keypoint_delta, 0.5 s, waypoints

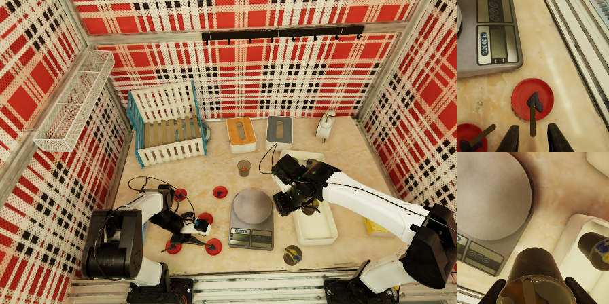R 170 747 362, -10 97 21, 91 0 42, 53. L -116 826 280, 69 70 -20, -27 -1 -96, 25. Camera 885, -2 79 62, 100 3 0

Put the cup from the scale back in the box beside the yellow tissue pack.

R598522455518499540520500483 L500500500499500496501500505
